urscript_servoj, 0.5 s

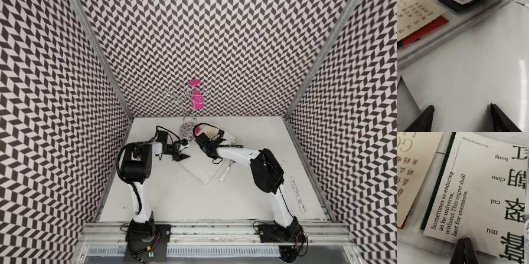R joints 44 126 99 -45 36 63, 418 -37 65, 58 -25 -77, -42 -91 -2, 0. L joints -4 120 69 -12 52 64, 424 145 27, 22 -80 -55, -97 -21 -9, 64. Camera -108 61 881, 63 1 -78, 0 -100 -1
servoj([0.7661, 2.2017, 1.7288, -0.7769, 0.6327, 1.0995]) # right
rq_move(255) # right
servoj([-0.0652, 2.0990, 1.2062, -0.2058, 0.9079, 1.1205]) # left
rq_move(80) # left

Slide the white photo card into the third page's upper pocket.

servoj([0.7472, 2.1052, 1.7080, -0.7736, 0.5971, 1.0906]) # right
servoj([-0.0770, 1.9108, 1.1146, -0.2905, 0.9109, 1.0765]) # left
rq_move(77) # left
